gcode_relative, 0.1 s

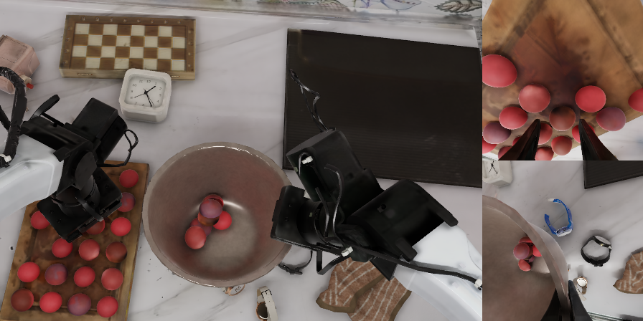R 232 -137 160, 30 26 -92, -18 -93 -32, 8. L 276 150 44, -1 0 -100, 65 -76 -1, 46. Camera -4 -7 863, 42 -9 -90, -4 -100 8

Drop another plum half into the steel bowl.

T1 G91 G1 X0.0 Y0.0 Z0.0 A0.0 B0.0 C0.0 S0.0
T2 G91 G1 X-1.7 Y0.9 Z-0.2 A0.1 B0.4 C0.1 S45.2
